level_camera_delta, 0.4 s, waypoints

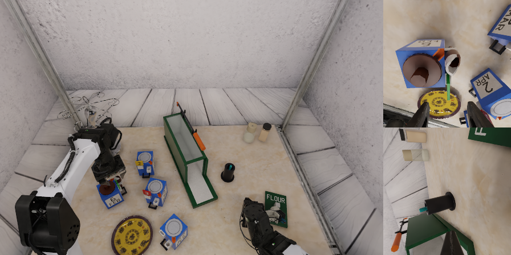R 236 776 352, 5 46 89, -4 89 -46, 0. L -280 705 401, 1 100 1, 83 -1 55, 45. Camera 863, 1 72 69, 100 -2 0

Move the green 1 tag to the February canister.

R500500500500500500500 L500504501501500500477
